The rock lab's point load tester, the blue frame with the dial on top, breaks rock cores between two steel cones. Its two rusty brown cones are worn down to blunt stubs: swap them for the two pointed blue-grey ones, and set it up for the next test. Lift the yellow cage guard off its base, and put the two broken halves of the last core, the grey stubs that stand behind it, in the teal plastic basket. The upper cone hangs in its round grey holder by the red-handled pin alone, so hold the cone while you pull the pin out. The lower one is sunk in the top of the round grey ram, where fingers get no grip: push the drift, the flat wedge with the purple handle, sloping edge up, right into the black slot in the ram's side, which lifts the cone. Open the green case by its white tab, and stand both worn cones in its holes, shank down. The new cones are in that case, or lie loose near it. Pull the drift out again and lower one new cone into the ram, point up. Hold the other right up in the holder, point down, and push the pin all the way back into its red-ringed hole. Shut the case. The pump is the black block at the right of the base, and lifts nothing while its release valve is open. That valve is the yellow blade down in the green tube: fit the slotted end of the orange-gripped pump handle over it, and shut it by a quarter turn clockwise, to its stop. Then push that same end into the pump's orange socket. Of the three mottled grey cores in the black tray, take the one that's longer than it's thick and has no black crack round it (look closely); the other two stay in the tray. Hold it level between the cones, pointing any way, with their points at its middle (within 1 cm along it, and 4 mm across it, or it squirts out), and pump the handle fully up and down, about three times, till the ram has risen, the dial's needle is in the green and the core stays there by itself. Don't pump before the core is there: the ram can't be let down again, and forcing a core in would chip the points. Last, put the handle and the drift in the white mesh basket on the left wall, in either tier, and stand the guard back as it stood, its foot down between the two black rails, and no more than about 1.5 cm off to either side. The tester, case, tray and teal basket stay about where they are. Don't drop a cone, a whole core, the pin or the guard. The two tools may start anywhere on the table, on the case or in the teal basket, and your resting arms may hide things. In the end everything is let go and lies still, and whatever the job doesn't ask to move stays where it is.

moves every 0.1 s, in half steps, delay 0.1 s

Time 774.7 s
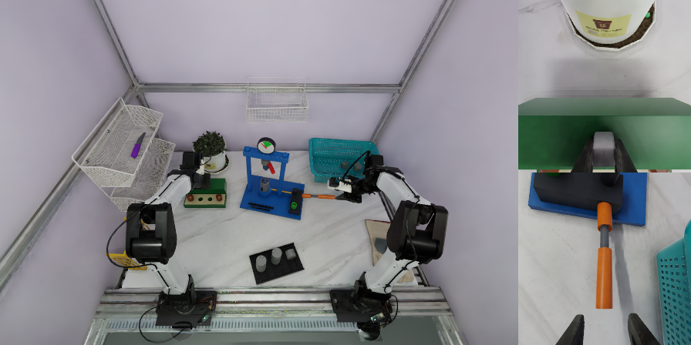C551 R585691374455585529515475596039 L439693391499584555600501500016

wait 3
L500478493510500500500
L501456483521500499500
L501460473526500499500
L501462466528500499500
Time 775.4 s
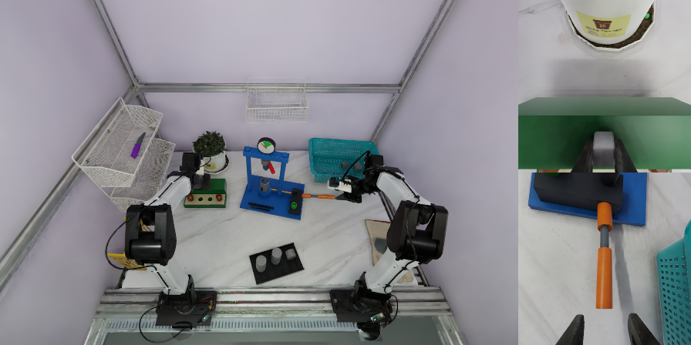C551 R585691374455585529515475596039 L439692389499582557600500500016

L501470473530500500500
L500478480530500500500
L499484482530498500500
L500486480530498500500
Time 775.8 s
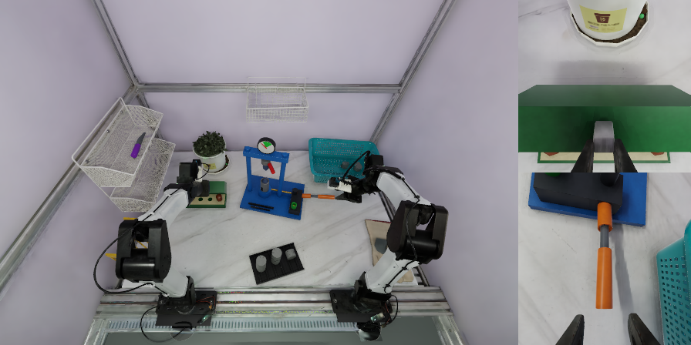C551 R585691374455585529515475596039 L440692383500577564600500500016

L500492477528500499500
L498496476527500501500
L499500479527500501500
L501504478527500501500
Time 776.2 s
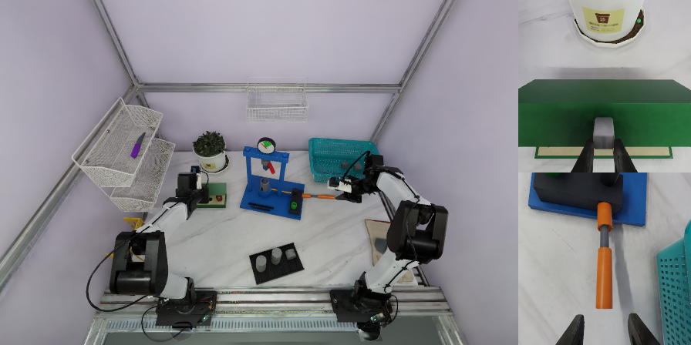C551 R585691374455585529515475596039 L440693379500569572600500500016

L501508478526500499500
L501514476523500500500
L500530477516500499500
L500542477510500500500
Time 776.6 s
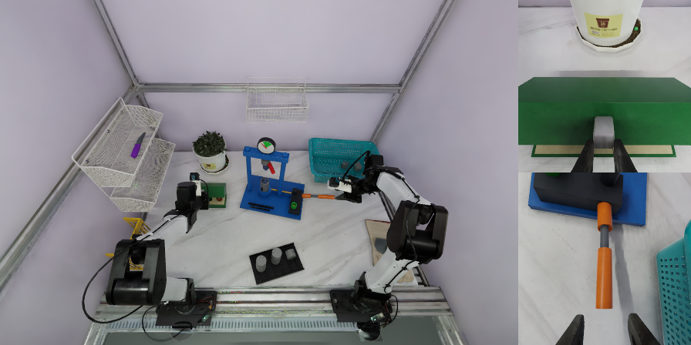C551 R585691374455585529515475596039 L440694376500560580600500500016

L501552478
L500552480
L500548480500500500500
L501542478503500500500
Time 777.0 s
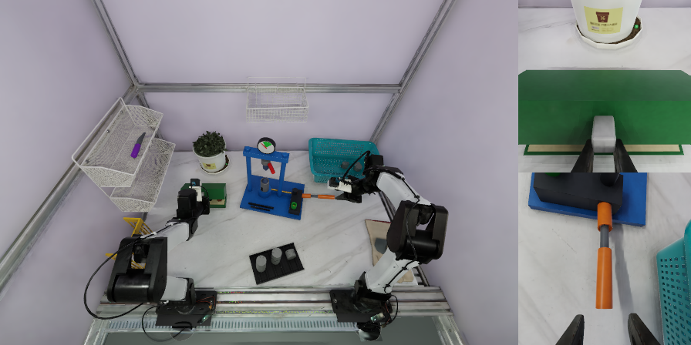C551 R585691374455585529515475596039 L440699374500557582600500500016

L500538477506500499500
L499528482
L500514490508500499500
L501502498513500500500
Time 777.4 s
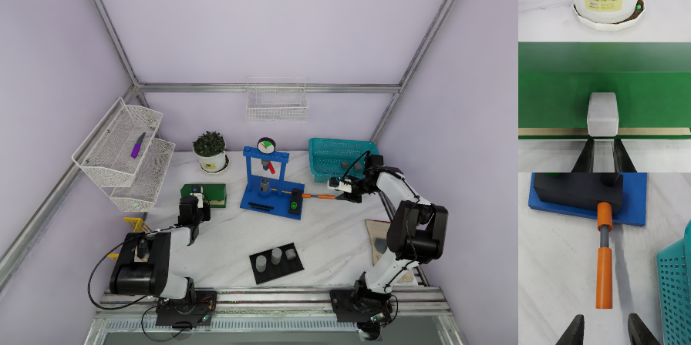C551 R585691374455585529515475596039 L440706371500558581600500500015

L500506497513500500500
L500512493510498500500
L499504494510498500500
L500496497510498500500
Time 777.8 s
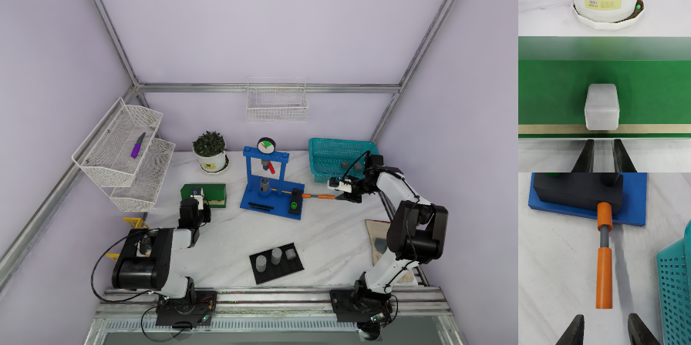C551 R585691374455585529515475596039 L440708370500556583600500500015

L498492499510498500500
L498494499507498500500
L498500496
L499502494
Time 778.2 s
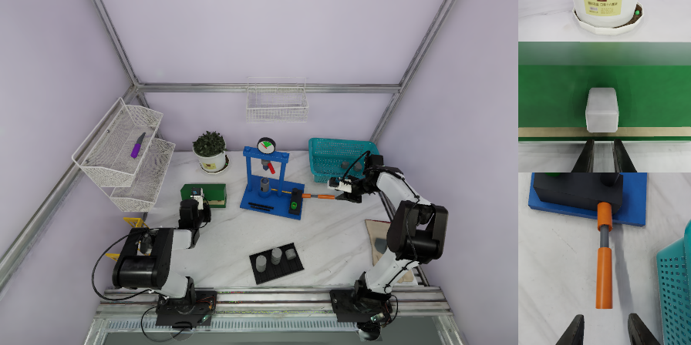C551 R585691374455585529515475596039 L440707371500554584600500500015

L499502494
hold
hold
hold
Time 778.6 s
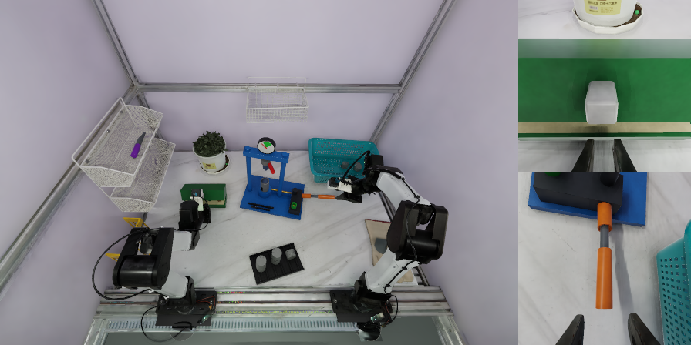C551 R585691374455585529515475596039 L440707370500553585600500500015

hold
hold
hold
L499456494504500501500
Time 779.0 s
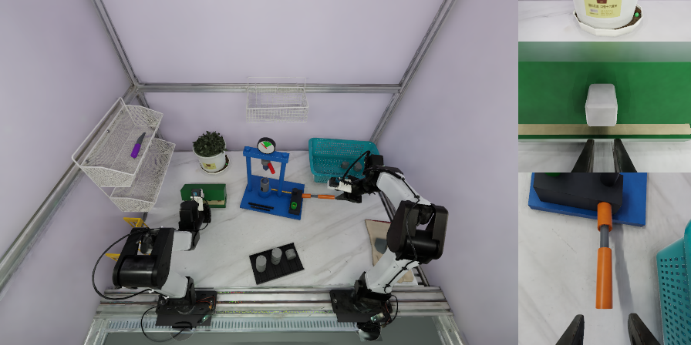C551 R585691374455585529515475596039 L440707370500552585600500500015

L501410488510500500500
L501388466507500500500
L500394447498500499500
L498440473470500500500
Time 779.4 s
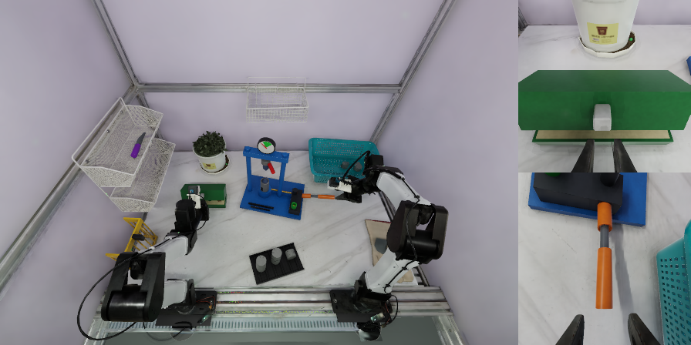C551 R585691374455585529515475596039 L440693368500545590600500500015

L498480503444500500500
L498506542437500500514
L498524552437500500500
L498526546443500499495
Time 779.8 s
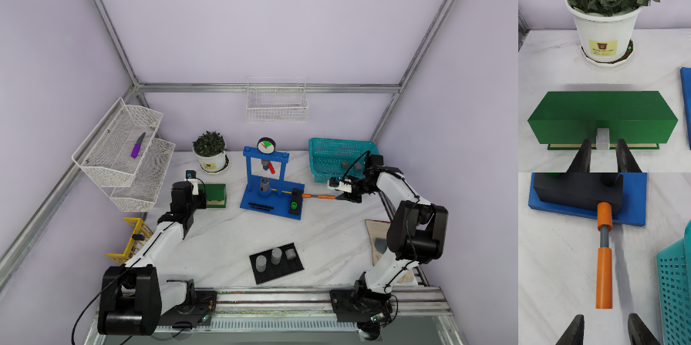C551 R585691374455585529515475596039 L440683374499558582600501500024

L498526546456500499495
L497528543467500497495
L498540526477500497500
L498542516484500498495
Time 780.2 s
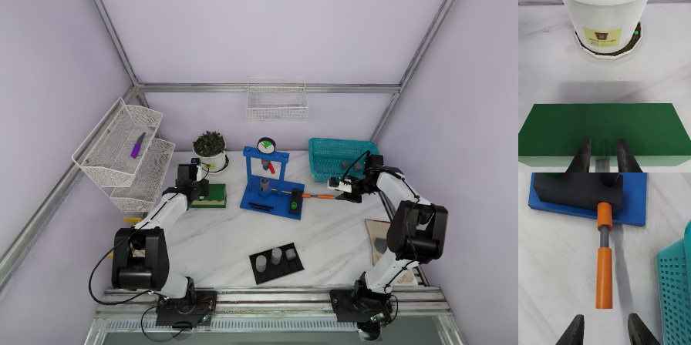C551 R585691374455585529515475596039 L440688384499573568600501500020

L499530492484500498500
L499518479480500497500
L498508473480500497500
L499512469477500497500
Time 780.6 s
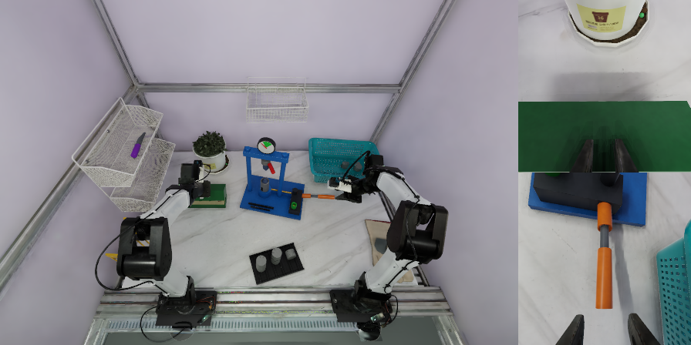C551 R585691374455585529515475596039 L440693384499577563600501500017

L498516466477500497500
L498520463477498497500
L498522463477498497500
L498522463478500499500
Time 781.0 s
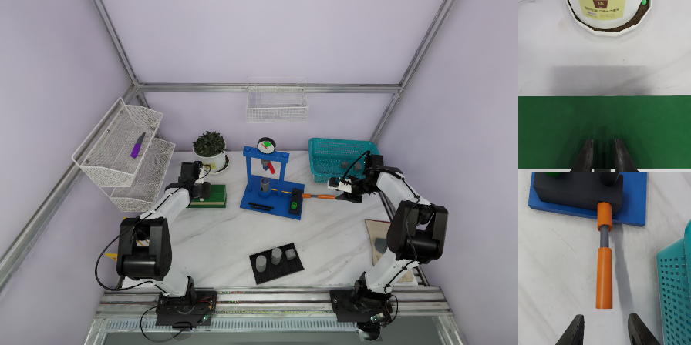C551 R585691374455585529515475596039 L440694381499581559600501500017

L499518469481500498500
L499518472484500498500
L499520472484500498500
L498520476487500497500
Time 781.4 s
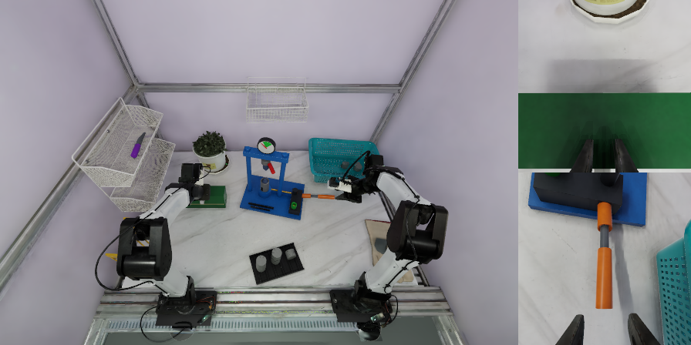C551 R585691374455585529515475596039 L440696379499583555600501500017

L498522476487500497500
L500522477488500499500
L500522477488500499500
L499520479490500497500
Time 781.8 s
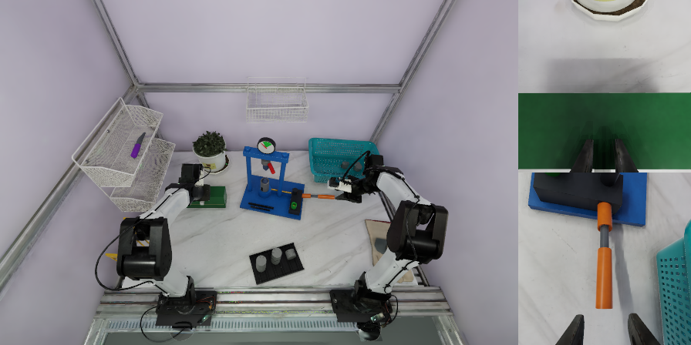C551 R585691374455585529515475596039 L440696379499584554600501500017

L498516483490500497500
L498512483491500498500
L499512484491500498500
L500510487491500498500
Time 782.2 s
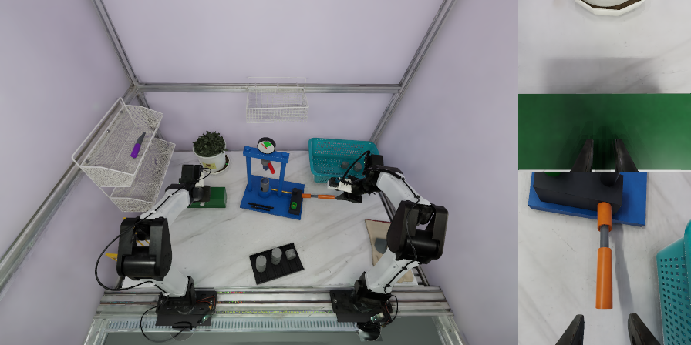C551 R585691374455585529515475596039 L440697378499585553600501500017

L500508490494500498500
L500508490
L499508492
L499508492
L499508492
L500506493
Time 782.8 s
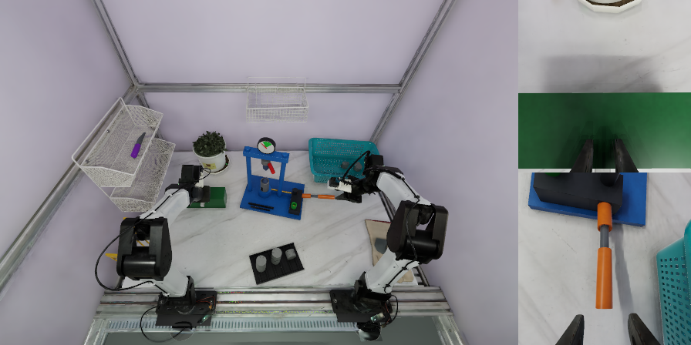C551 R585691374455585529515475596039 L440698377500585553600501500017

L499506494
L499506494
L499506494
L499506494
L499506494
L499506494
L499506494
L499506494
L499504494
L499504494
L500472493504500501500
L500440493510500500500
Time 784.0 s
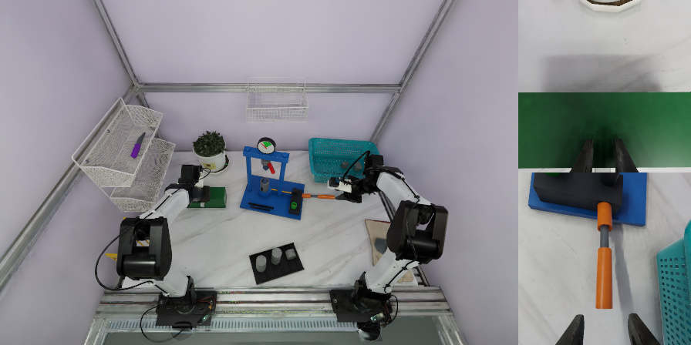C551 R585691374455585529515475596039 L440698377500585552600500500017

L509424479508506503500
L517406478506514505500
L535394481510522507511
L549386485516530509511
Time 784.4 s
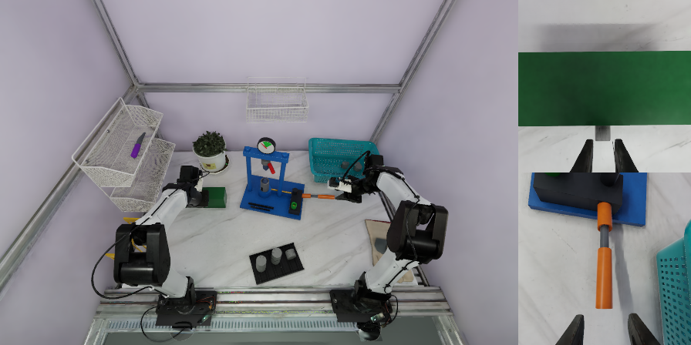C551 R585691374455585529515475596039 L440696368500591541600501498019

L560394481516534509507
L561406473514532508509
L559414475514530508509
L562418472515530507505
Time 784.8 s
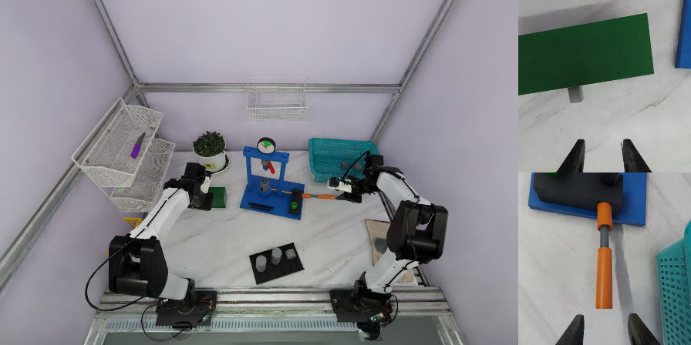C551 R585691374455585529515475596039 L449689359504594533598502482033

L547424491521522506500
L546426490522520504507
L550426488522520504507
L562424482520524503505
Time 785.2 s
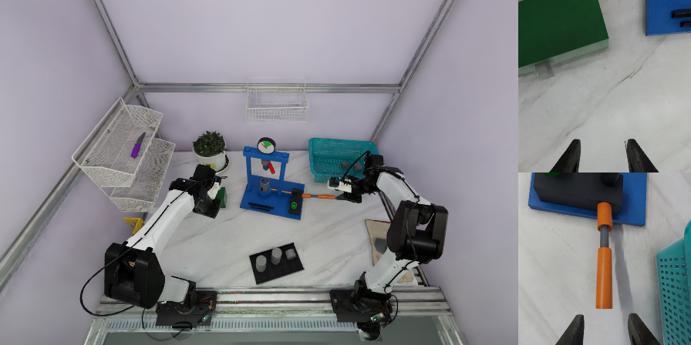C551 R585691374455585529515475596039 L457685349505597525595503469039

L551428496524516501500
L550434493523514500508
L555438487521514499507
L567436478520518497500
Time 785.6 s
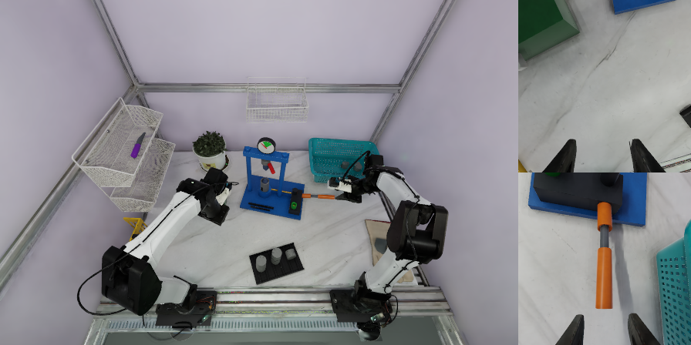C551 R585691374455585529515475596039 L464682340504598519590505457047

L555438494522512494500
L556450493519510495508
L561462489514512498508
L577472481510518500500
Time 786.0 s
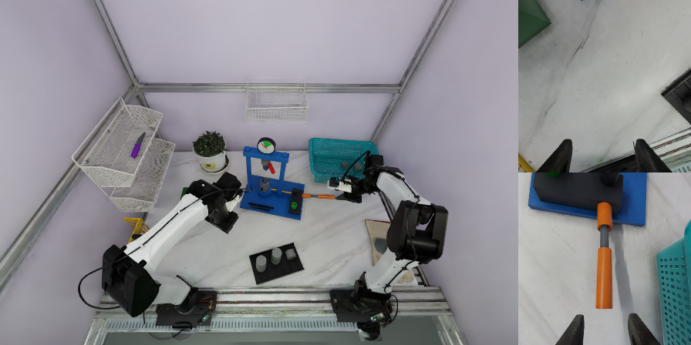C551 R585691374455585529515475596039 L472680333502599514585506448054

L564474496511512496500
L562474495512510494500
L568468487513512493500
L585464475512518491500
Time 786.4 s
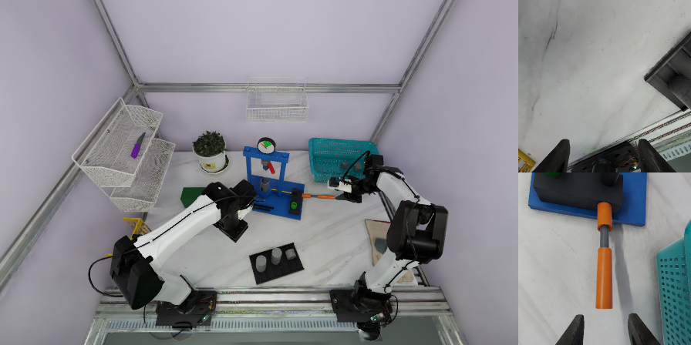C551 R585691374455585529515475596039 L479681325497600507579506440056

L576466483513514490500
L573472480509514489500
L578476474507518488500
L589480463504522488500
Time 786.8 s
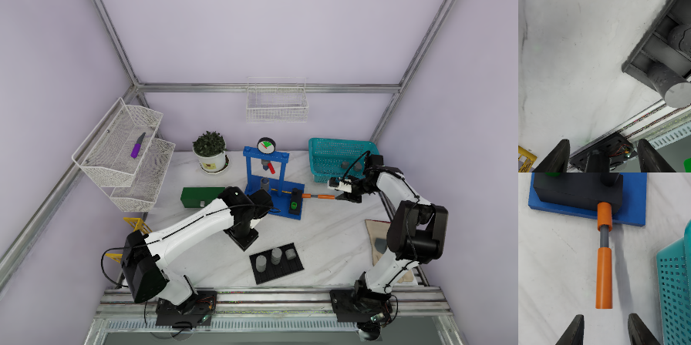C551 R585691374455585529515475596039 L487680317493600503572507431056

L577480476507516485500
L577486476502518484500
L577490476499522484500
L578494474498524486500
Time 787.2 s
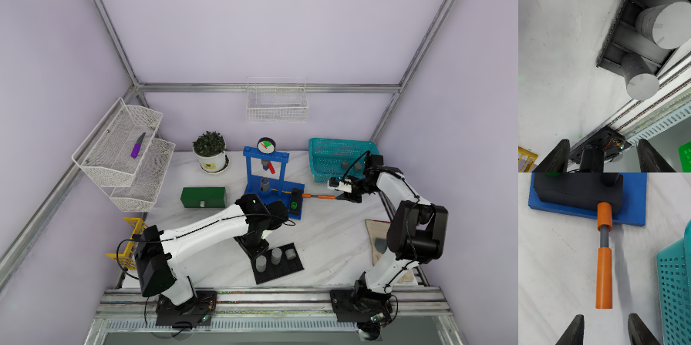C551 R585691374455585529515475596039 L494681310489599498564505423056

L570506481499522484500
L556512493503516482500
L550512501506514479500
L546510505509510479500
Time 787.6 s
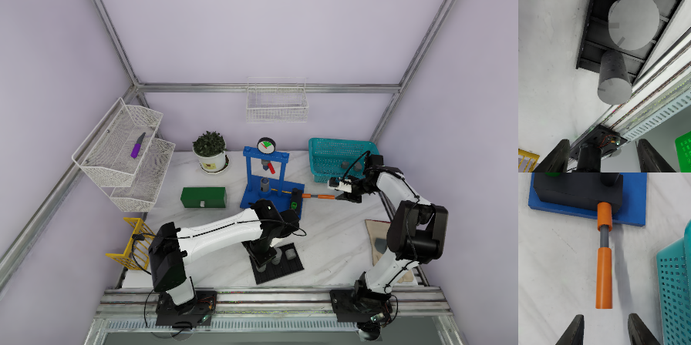C551 R585691374455585529515475596039 L499684305485599493557503418056

L545512510510508477500
L546510512511506476500
L545512514511506476500
L546510515511506476500
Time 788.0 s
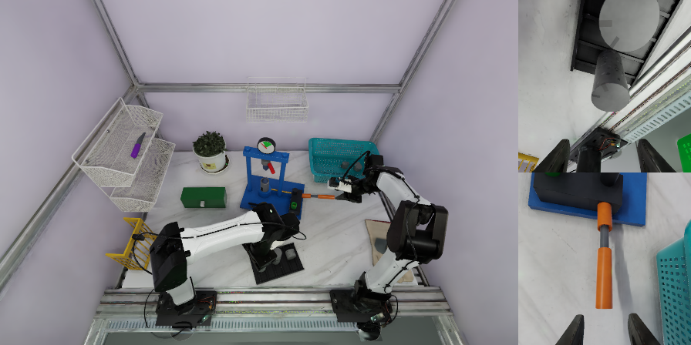C551 R585691374455585529515475596039 L499687304485598492555502417056

L546510515511506476500
L546510515511506476500
L546506515513506477500
L546500515513506477500
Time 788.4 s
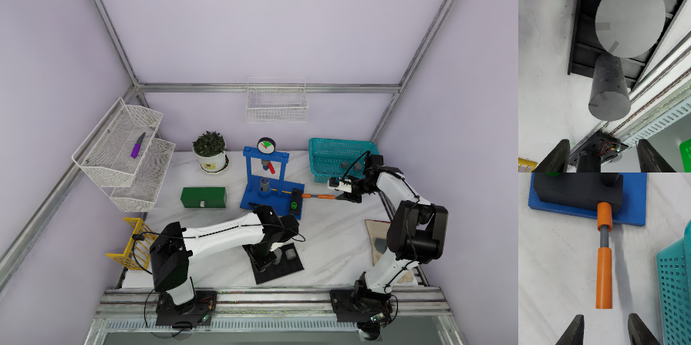C551 R585691374455585529515475596039 L499690304485598492555501416056

L546496515513504477500
L543494516513504477500
L543494516511504479500
L539492515510504480500
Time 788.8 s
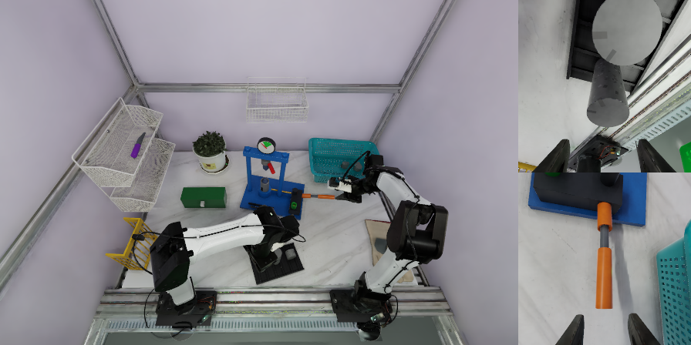C551 R585691374455585529515475596039 L500691304487599492555501416056

L533492513509504482500
L524490511508502486500
L517490508506502489500
L509490504503500492500
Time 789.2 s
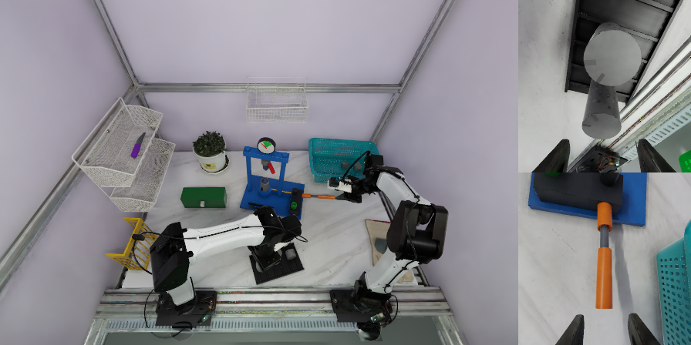C551 R585691374455585529515475596039 L504691305493600495553500415056

L503492502
L500494500
L499498502
hold
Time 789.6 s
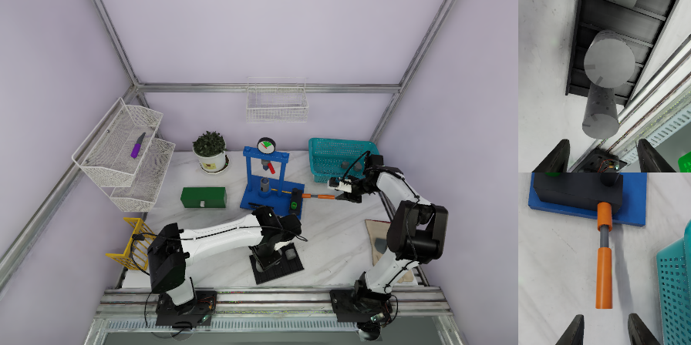C551 R585691374455585529515475596039 L505690306495600497553500415056

hold
L496516502
L495532504
L493532502
L493536502
L498534503
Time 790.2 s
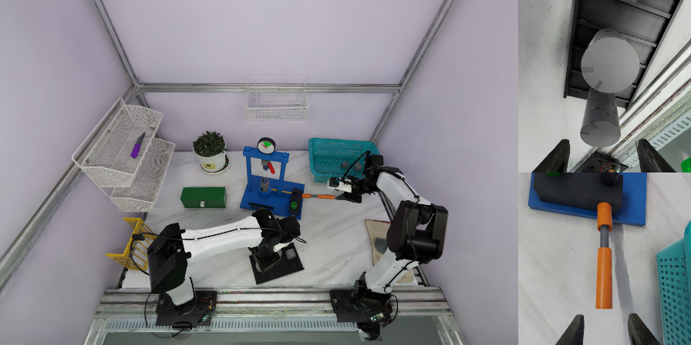C551 R585691374455585529515475596039 L504693305495600496553499415056

L498536503
L496530502
L498526503
L498526503
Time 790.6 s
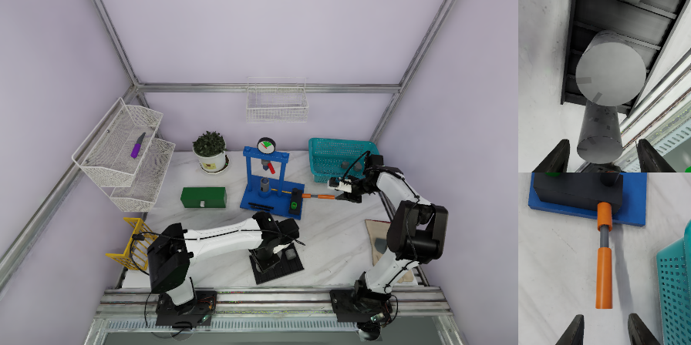C551 R585691374455585529515475596039 L504696305496600497552499415056

L496530502
L494532501
L493534502
L493528502
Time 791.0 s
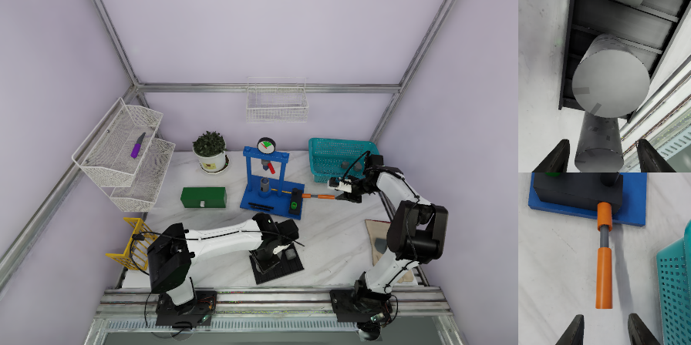C551 R585691374455585529515475596039 L505698306497600497552499415056

L493524502
L492520501498498506500
L492520501498498506500
L490518500498498506500
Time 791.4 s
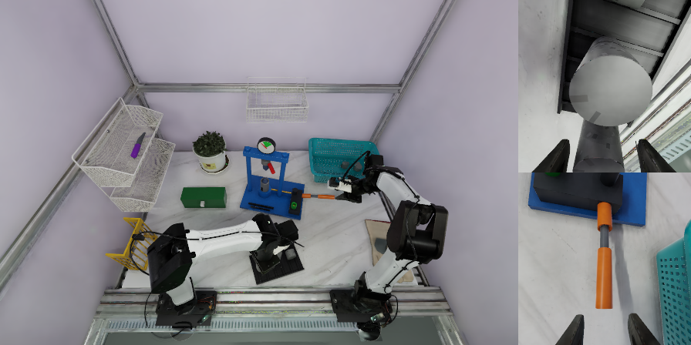C551 R585691374455585529515475596039 L505700306498600497552499415056

L494514501
L496506502
hold
hold
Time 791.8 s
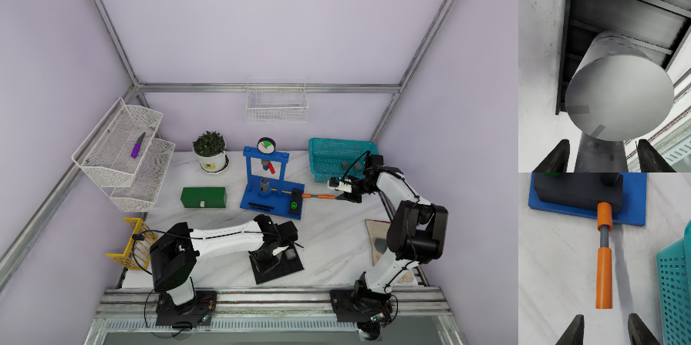C551 R585691374455585529515475596039 L504702306495600496553499415056

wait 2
L500500500500500500492
L500500500500500500492
L500500500500500500484
L500500500500500500484
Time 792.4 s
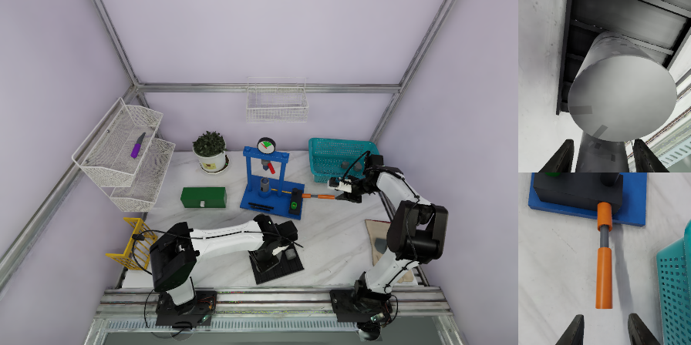C551 R585691374455585529515475596039 L504702306495600496553499415046

L500500500500500500484
L500498500500500500484
L501500498500500500492
L501500498500500500492
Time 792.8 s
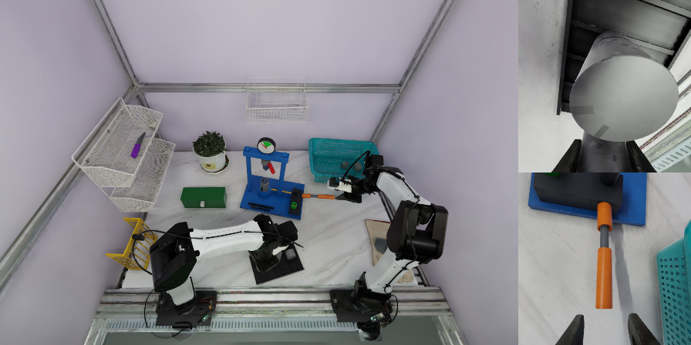C551 R585691374455585529515475596039 L504702306495600497553500415036

L501500498500500500492
L501500498
L501500498
hold
L501462498502500494490
L503426500506500489490
L498402503506498489490
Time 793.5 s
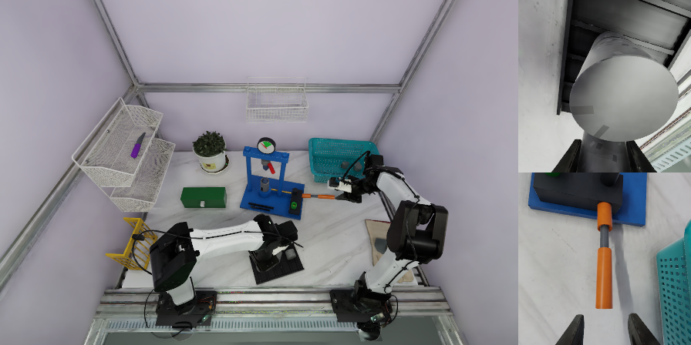C551 R585691374455585529515475596039 L504701306495600497553500415036

L496384505506496489490
L481382515504490491490
L461388521502484497490
L444390530500478500490
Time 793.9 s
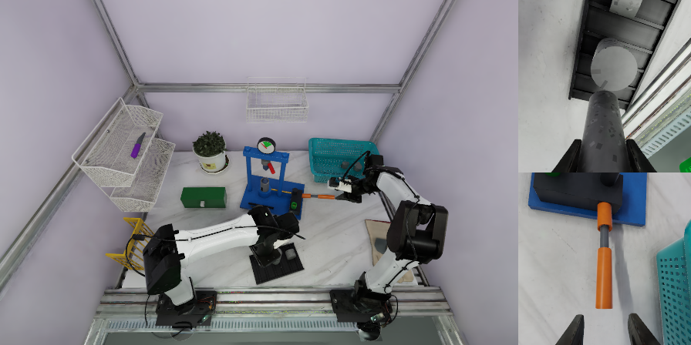C551 R585691374455585529515475596039 L505688308500600499555499416036

L437390533500476500490
L452412529511480489490
L467438523524486478490
L480458520533490470490
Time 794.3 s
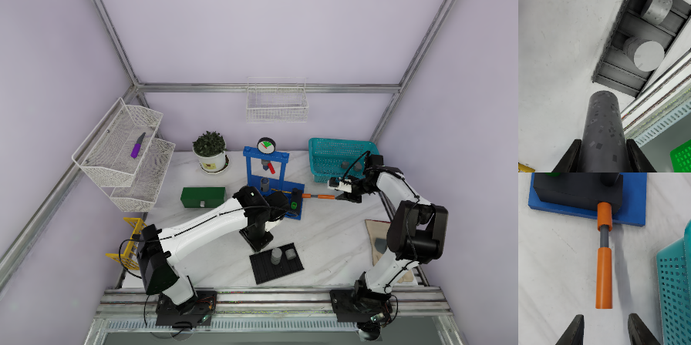C551 R585691374455585529515475596039 L498675314502600501564500423036

L491472528537490465490
L504478544542490462490
L515478559546488457490
L518476569551488453490
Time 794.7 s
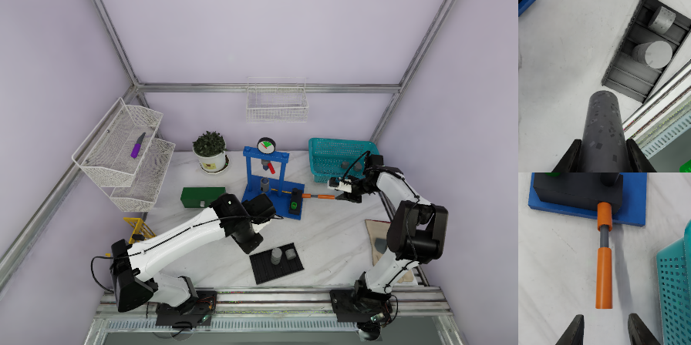C551 R585691374455585529515475596039 L493674315512598514567502426036

L521472574552488452490
L525468579555490451490
L530462583556492450490
L531460587557492448490
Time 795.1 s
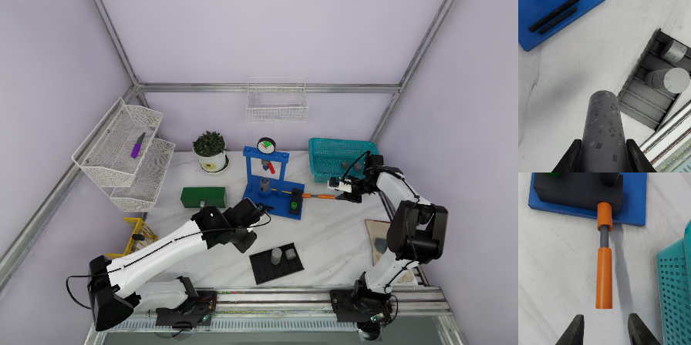C551 R585691374455585529515475596039 L492677322525591532572504431036

L532454590560492448490
L534446594564494446490
L537440596565494444490
L540432599567494443490
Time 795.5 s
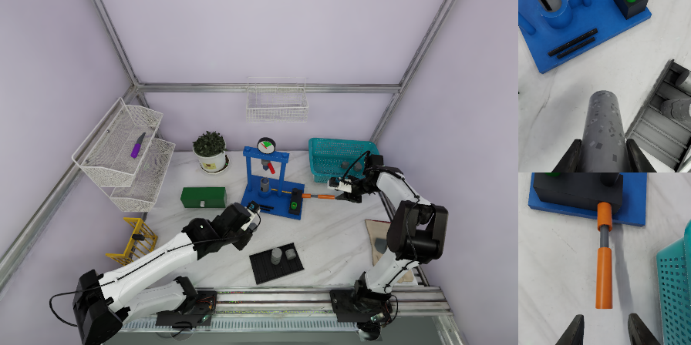C551 R585691374455585529515475596039 L491681329535582546575505434036

L542422600569494442490
L546432601565496444490
L549440603563496447490
L547430584554500456490
